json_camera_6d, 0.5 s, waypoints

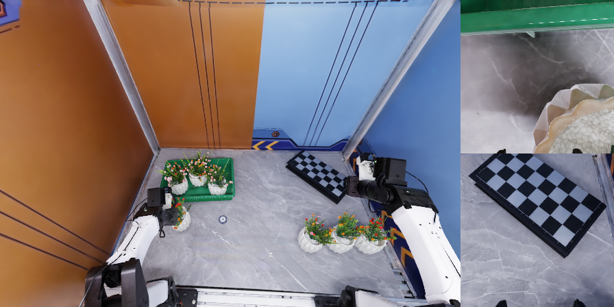R 451 116 696, 12 4 99, 99 12 -13, 44. L -267 273 816, -8 31 95, 100 3 8, 43. Camera 852, -1 -68 -73
{"right": {"position": [0.451, 0.116, 0.696], "rotation": [0.120, -0.993, 0.022, 0.985, 0.116, -0.126], "gripper": 0.044}, "left": {"position": [-0.267, 0.273, 0.816], "rotation": [0.005, -0.950, 0.312, 0.996, 0.031, 0.078], "gripper": 0.043}}

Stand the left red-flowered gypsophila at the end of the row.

{"right": {"position": [0.451, 0.116, 0.696], "rotation": [0.119, -0.993, 0.021, 0.985, 0.116, -0.126], "gripper": 0.044}, "left": {"position": [-0.269, 0.276, 0.819], "rotation": [0.004, -0.944, 0.329, 0.996, 0.031, 0.078], "gripper": 0.032}}
